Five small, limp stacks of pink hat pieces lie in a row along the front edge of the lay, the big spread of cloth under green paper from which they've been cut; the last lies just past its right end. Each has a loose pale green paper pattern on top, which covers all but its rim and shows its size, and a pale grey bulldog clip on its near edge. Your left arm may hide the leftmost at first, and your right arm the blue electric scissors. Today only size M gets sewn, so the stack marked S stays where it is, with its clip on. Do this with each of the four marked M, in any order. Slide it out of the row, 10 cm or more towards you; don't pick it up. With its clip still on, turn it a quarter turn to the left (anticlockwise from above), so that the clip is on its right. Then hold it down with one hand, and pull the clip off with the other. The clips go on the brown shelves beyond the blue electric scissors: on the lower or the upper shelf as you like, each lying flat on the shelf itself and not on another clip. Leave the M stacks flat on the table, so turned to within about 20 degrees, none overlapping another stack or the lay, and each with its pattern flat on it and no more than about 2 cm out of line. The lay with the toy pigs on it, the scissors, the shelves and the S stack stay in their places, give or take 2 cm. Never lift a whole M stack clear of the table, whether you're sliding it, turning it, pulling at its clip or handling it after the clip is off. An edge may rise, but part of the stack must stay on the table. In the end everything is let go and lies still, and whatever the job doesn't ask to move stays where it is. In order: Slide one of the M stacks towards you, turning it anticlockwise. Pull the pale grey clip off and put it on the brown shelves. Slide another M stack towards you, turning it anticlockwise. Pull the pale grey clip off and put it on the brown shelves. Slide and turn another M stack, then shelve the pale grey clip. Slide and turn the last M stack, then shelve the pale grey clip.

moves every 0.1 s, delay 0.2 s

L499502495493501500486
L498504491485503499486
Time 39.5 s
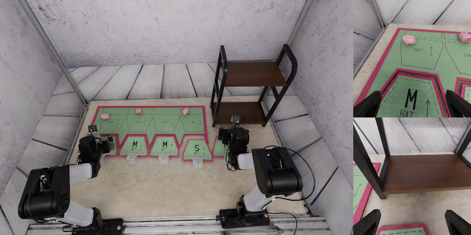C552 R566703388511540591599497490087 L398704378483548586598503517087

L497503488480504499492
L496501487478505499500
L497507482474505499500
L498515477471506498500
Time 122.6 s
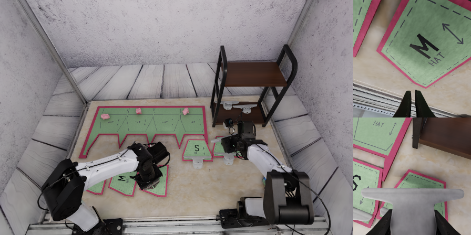C552 R561706374487581557597499524049 L468711317510598483583501556004

R527499540507520501490 L498500497
R519497530506515501490 L498502498
R512496519506510501490 L498502499
R508497513505507501490 L498502500
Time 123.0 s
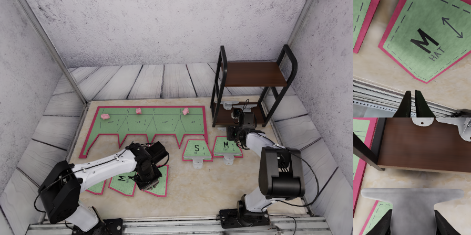C552 R569707387498579561600499504049 L468710316512598482583500555004

R507499509504505500490 L498502500
R506500508503504500490 L499502500
R505500507503504500490
R505501507502504500490
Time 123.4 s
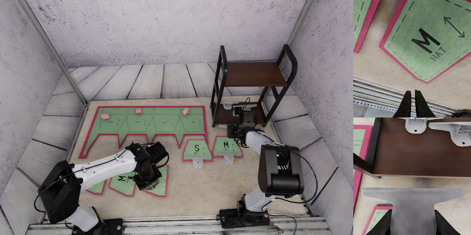C552 R570706388500578563600499501049 L468710316511598482583501555004

R504500506502503500490
R502499504
R501498503
R501498502
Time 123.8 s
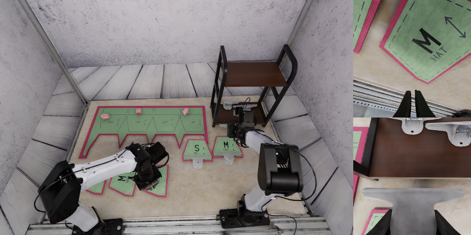C552 R571707390502577564600499498049 L468710316511598482583501555004

hold
hold
hold
hold
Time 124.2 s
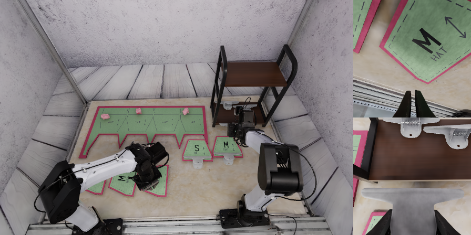C552 R571706390502576565600499497049 L468710316511598482583501555004

hold
R499501514500501500490
R500502529500502500490
R500502534
R499503535499503500490
R496502533499503501490
R495502532499503501490
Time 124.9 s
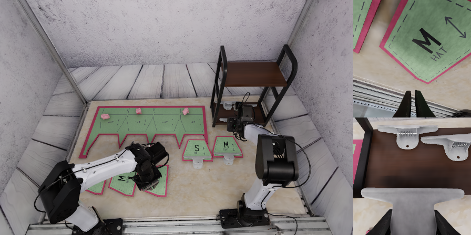C552 R572707401504576565600499494049 L468710316511598482583501555004

R494505517
R494508510496502500490
R494510508494501500490
R494509512494501500490
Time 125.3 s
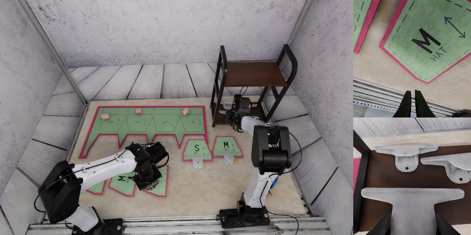C552 R572706411506575566600500491049 L468710316511598482583501555004

R494510509495501501490
R494510505495501501490
R493510502495500501490
R493511502493499501490
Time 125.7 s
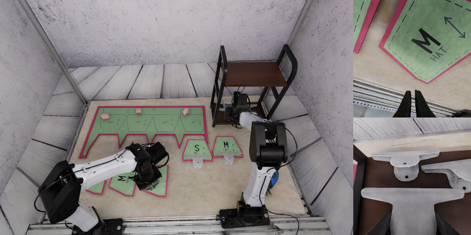C552 R572707416507576565599500489049 L468710316511598482583501555004

R493512501491499501490
R492515500489499501490
R492515496490499501490
R492514492491499501490
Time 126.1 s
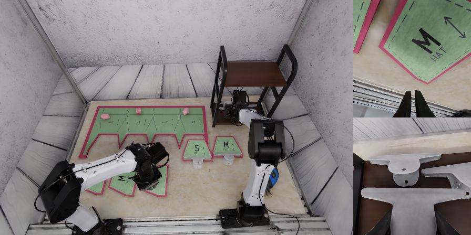C552 R572707419507578562599500489049 L468710316511598482583501555004

R492512490493499501490
R492509492495499500490
R492507494496499500490
R492507495496499500490
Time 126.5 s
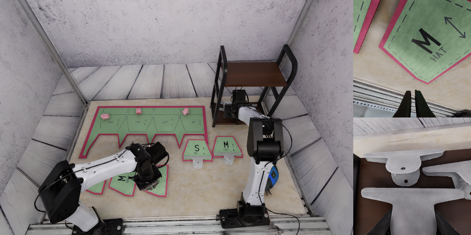C552 R572709419507581559599500489049 L468710316511598482583501555004

R493507496497499500490
R497505497
R500503498
hold
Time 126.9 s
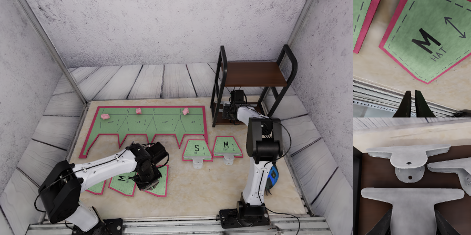C552 R570710417506582557599500490049 L468710316511598482583501555004

R501501499
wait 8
R500501499500500500516
R500501499500500500516
R500501499500500500512
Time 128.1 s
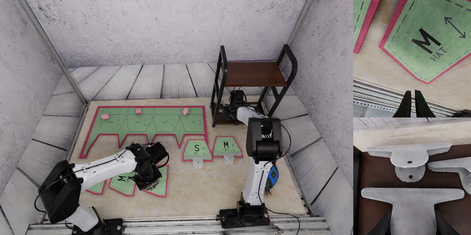C552 R570710417506582557599499490051 L468710316511598482583501555004

hold
hold
hold
R499498497
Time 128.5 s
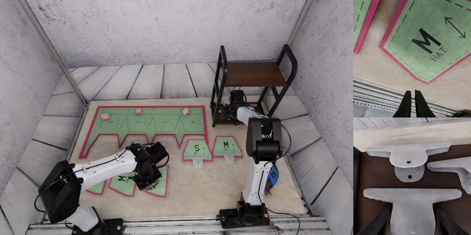C552 R571710417507582557599499489063 L468710316511598482583501555004

R499495495
R498490484
R498485474
R499479461
R500477455
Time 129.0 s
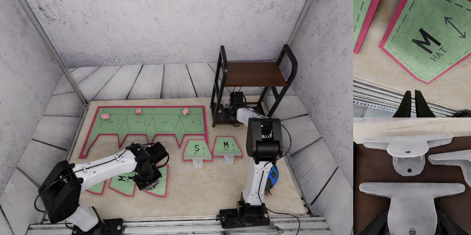C552 R570712413507584554599499490063 L468710316511598482583501555004

R501476450504500500500
R502476450504499500500
R498480445503498500500
R493485440502497501500
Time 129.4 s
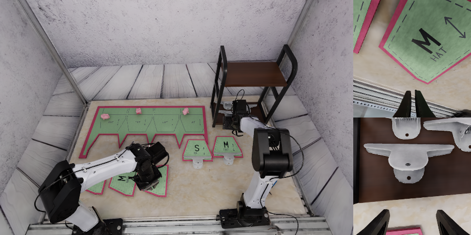C552 R570709394507585553599499489063 L468710316511598482583501555004

R483493434499495501500
R476499430496494501500
R472503430494493501500
R470506429492493501500
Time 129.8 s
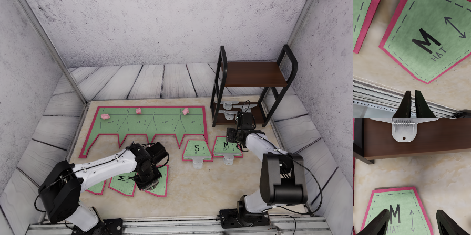C552 R569707373506584553600499490063 L468710316511598482583501555004

R476506437492495501500
R481507445492497501500
R489506460493499501500
R493506470494500500500
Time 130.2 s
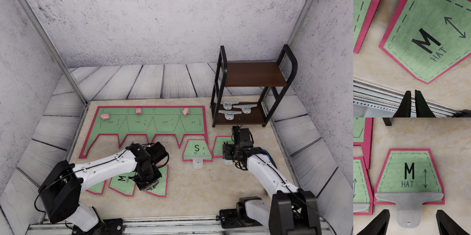C552 R560707354501587550600500499063 L468710316511598482583501555004

R498504481496501500500
R499503488
R500501493
R500500496
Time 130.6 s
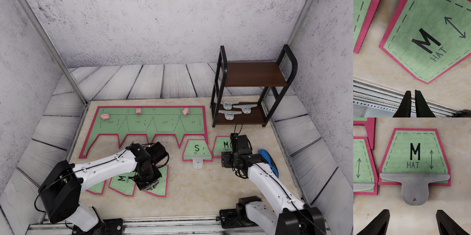C552 R559709347500589546600500499063 L468710316511598482583501555004

R500500496
R499500497
R499499497
R500499498
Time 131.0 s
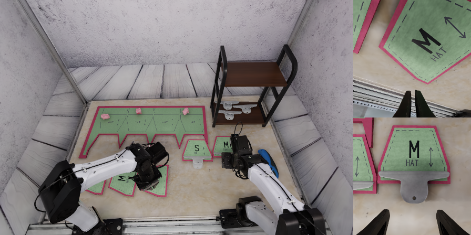C552 R559709347501589546600500499063 L468710316511598482583501555004

hold
hold
hold
hold
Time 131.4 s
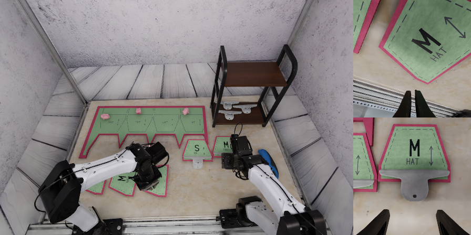C552 R559709346501589545600500499063 L468710316511598482583501555004

R502508509500500500510
R503515516500500500510
R503517519500499500505
R502516519
R500511519504498501500
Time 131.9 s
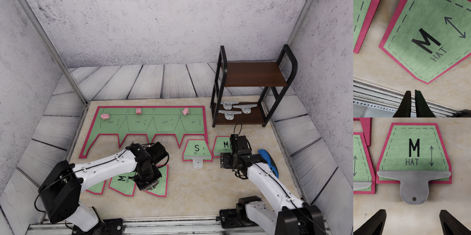C552 R560713348502591542600499498072 L468710316511598482583501555004

R499507519506498501500
R499505516505498501500
R499504513504498501500
R499504512503498501500
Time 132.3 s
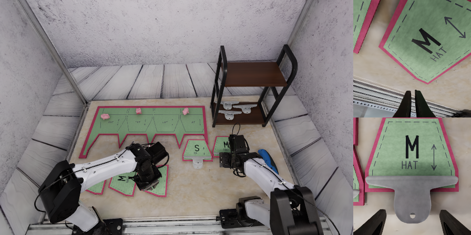C552 R560717351502590543600499498072 L468710316511598482583501555004

R499506511503498501500
R499508510
R500507510
R500504509
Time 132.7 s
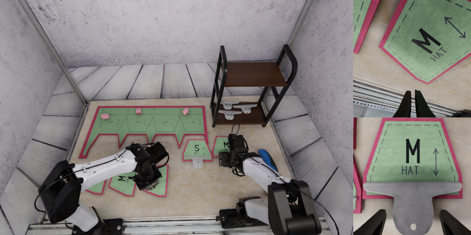C552 R560719352502590544600499498072 L468710316511598482583501555004

R499501508
R499500507
R499501505
R499501504
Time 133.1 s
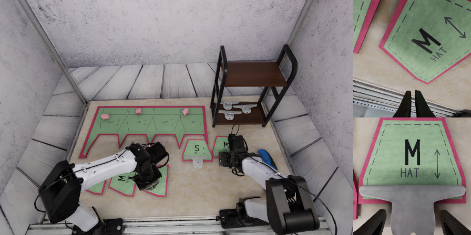C552 R560720354502589545600499498072 L468710316511598482583501555004

R499501504
R499501503
R499500502
hold
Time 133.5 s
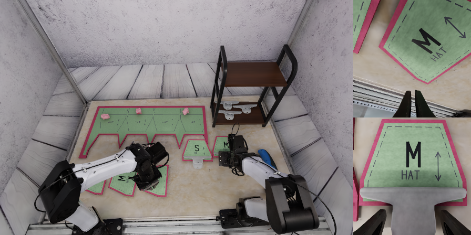C552 R560721354501589545600500499072 L468710316511598482583501555004

hold
hold
hold
R500500500499500500462
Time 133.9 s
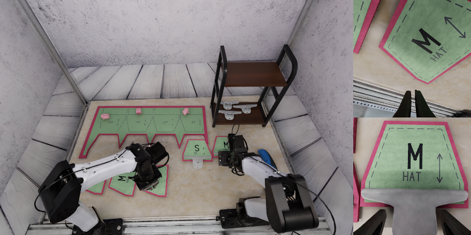C552 R560721355500589546600500500072 L468710316511598482583501555004

R500500500499500499462
R500500500500500500480
R500500500500500500486
R500500500499500500486
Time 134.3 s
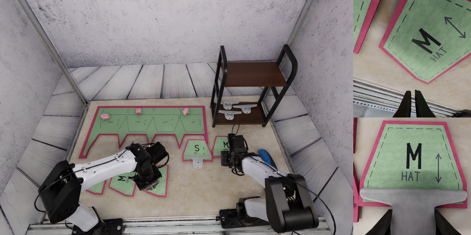C552 R560721355500589546600500499050 L468710316511598482583501555004

R500500500499500500486
R500494500498500500490
R500488500497500500490
R500489500497500500490
R500490501
R501493491
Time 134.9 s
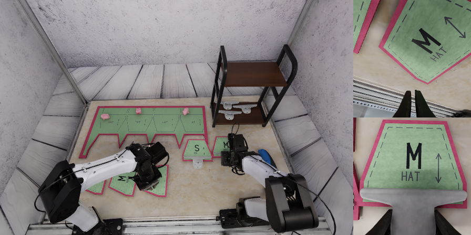C552 R560719354501590543600500500049 L468710316511598482583501555004

R502494481
R502494469
R502498458
R502501464
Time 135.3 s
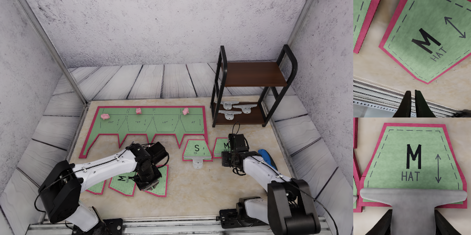C552 R560718350500590544600500500049 L468710316511598482583501555004

R502503463498499500490
R502504461497497500490
R505504459497491500490
R508504461497485499490
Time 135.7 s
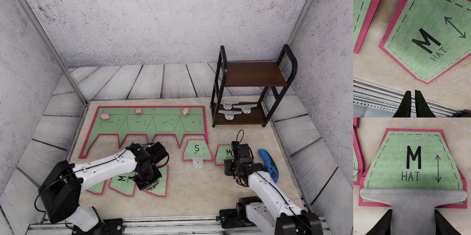C552 R561717339500589545600500500049 L468710316511598482583501555004

R508505469496481499490
R505507473496476500490
R501506479496473501490
R498504484499471501490
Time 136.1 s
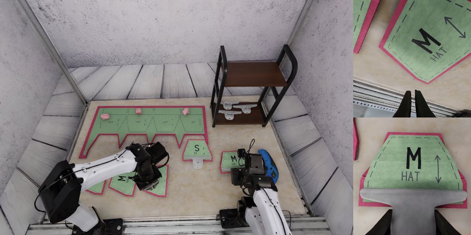C552 R568717330497589545600499508049 L468710316511598482583501555004

R495501489501468501490
R496499492502468501490
R497495495503467501490
R499492498505466501490
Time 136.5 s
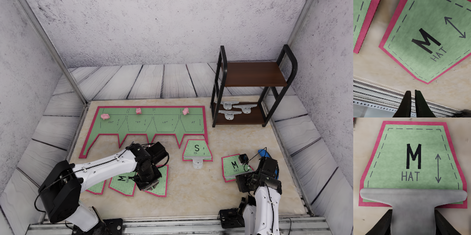C552 R571720325488592538596501528049 L468710316511598482583501555004

R497492499505465501490
R497492500506465501490
R494492501506466501490
R493492501505467502490
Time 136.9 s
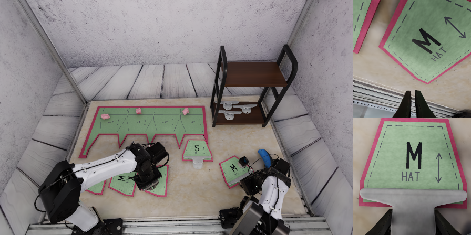C552 R574720324478592533584501554049 L468710316511598482583501555004

R491492501505468502490
R489492500504469503490
R485493499503470503490
R482493498502471504490
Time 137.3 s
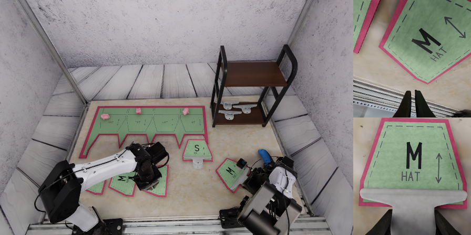C552 R575720325469592525564500577049 L468710316511598482583501555004

R477493497501471504490
R474493496500472504490
R467494494500472504490
R463494492499473504490
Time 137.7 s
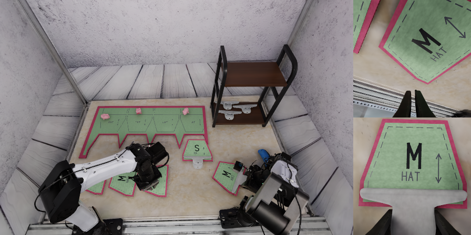C552 R571719326463591517539498592049 L468710316511598482583501555004

R456495489498476504490
R452495486497479504490
R453495484496486504490 L515501500498500499500
R456497483495493505490 L530503500496500498500
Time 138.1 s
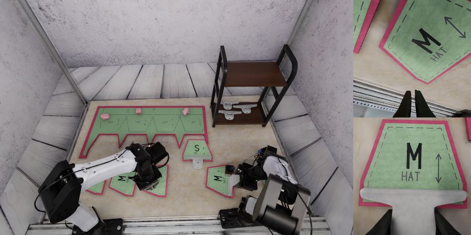C552 R560719326460591508509495600049 L468710316511598482583501555004

R465498485494499505490 L537502502496499497500
R467498488494501505490 L544500502496498495500
R467498490495502505490 L545499503496497494500
R469498490495503504490 L543499503496497494500
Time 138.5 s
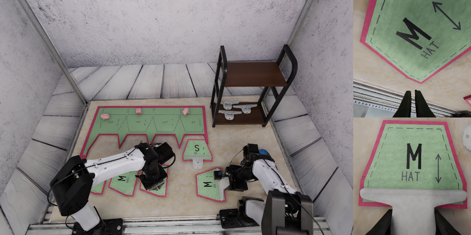C552 R549718323460592502497496600049 L476713316511597477584503554004

R470498491496504504490 L542500502496497495500
R472498492496505504490 L538500501496497496500
R474498493496504504490 L536500501496497496500
R480499494495505503490 L527500501497498496500
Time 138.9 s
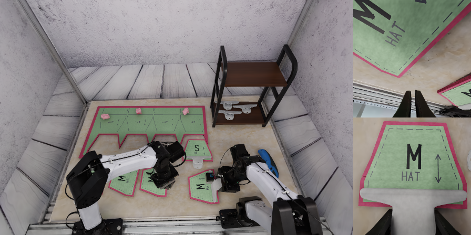C552 R541718321459591501493496600049 L488714317515595473584502555004

R482499495496505503490 L521501500498498497500
R483499496496504502490 L518501501
R484500495496503502490 L518501501
R487500496497503501490 L517501501
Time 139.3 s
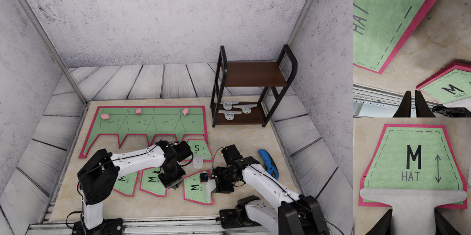C552 R535718320458591499494498600049 L494715317517594471583502555004

R489500497497503501490 L515500501
R490500497497502501490 L514500502
R490500497497502501490 L514500502
R490499498 L514501502
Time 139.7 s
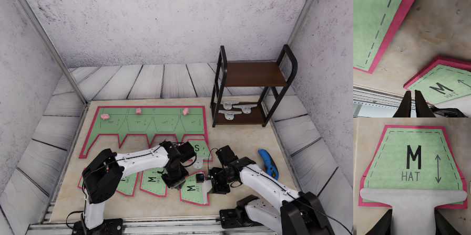C552 R531718319457590498494499600049 L497716317517594471583502555004

R492498498 L512500502
R495498499 L510499502
R497498499 L508498502
R497498499 L507497501
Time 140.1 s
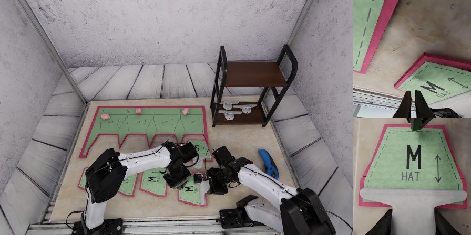C552 R529718319457590497494500600049 L499717317517594471583502556004

R497498499 L507497501
R497498498 L506498501
R498498499 L504499501
R499498499
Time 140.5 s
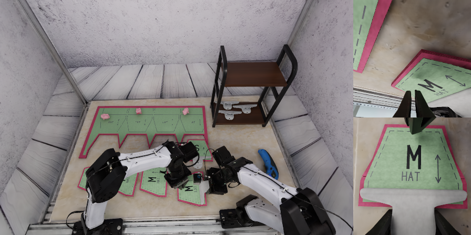C552 R529718319457590497495501600049 L500716317518594471583501556004

R499498499
R499498500
R499498500
R499498500
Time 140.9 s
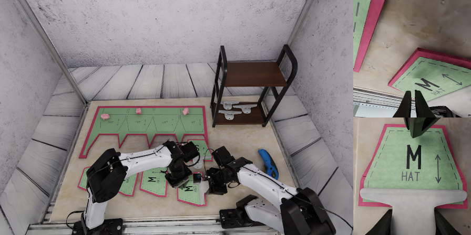C552 R529718319457590497496501600049 L501716318519594471583501556004

R499498500
hold
hold
hold
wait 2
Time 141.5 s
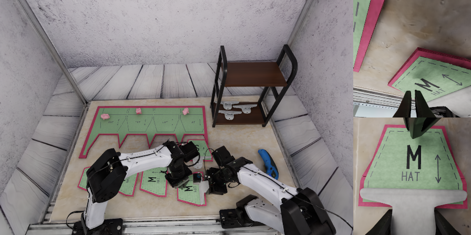C552 R529718319457590497496501600049 L501716318519594471583501556004

hold
L500509500
L500518500
R500506500 L497522499500500502500
R500511500 L492523498499500504500
R503515496499500500490 L486523497499500507500
R507518491497500500490 L481524497500500509500
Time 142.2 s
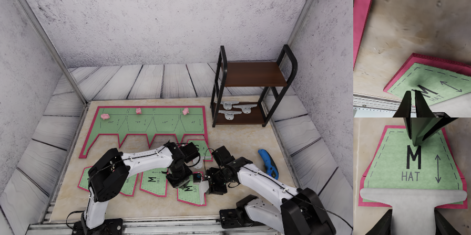C552 R528718319457590498496501600049 L501720318519594471583501556004

R511519486495500499490 L473530497500500513500
R512519484494500499490 L464539496501500518500
R520520483493501496490 L464538496501500518500
R528521482493501492490 L464538496500500517500
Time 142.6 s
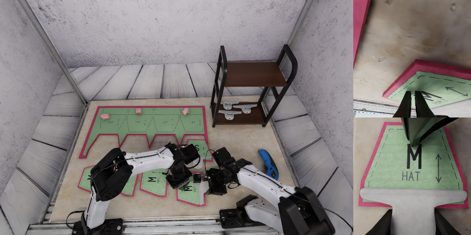C552 R529720319455589498496500600049 L501722318518594471583502556004

R535520483493501491490 L465537496500500517500
R540521482493500490490 L465537496501500517500
R543519483494498491490 L465537496501500517500
R541517482495495493490 L464538496500500517500
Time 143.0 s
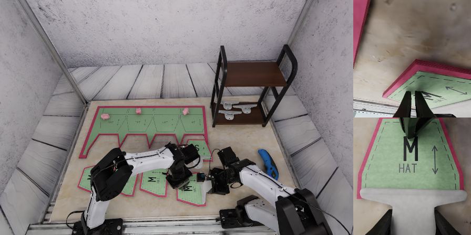C552 R534721321453588500500500600049 L501722318518594471583502556004

R533516482496493493490 L465537496500500517500
R522511483497491493490 L465537496500500517500
R515507485498491492490 L465537496500500517500
R513504487498494492490 L465537496500500517500
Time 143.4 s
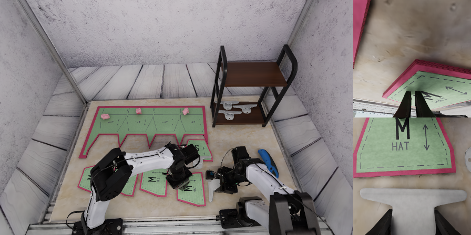C552 R541721322451587501501500600049 L501722318518594471583502556004

R512503488497496493490 L465537496500500517500
R510501490497498494490 L465537496500500517500
R508499492497498495490 L465537496500500517500
R507498493497499496490 L465537496500500517500
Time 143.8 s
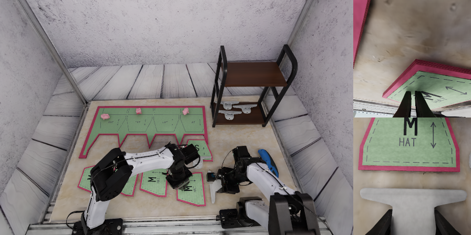C552 R542720321453588500496498600049 L501722318518594471583502556004

R506496495498499497490 L465537496500501517500
R506499495498499497490 L465537495500501517500
R505502494497499497490 L465538495500500518500
R505504493497500497490 L465537496500500517500
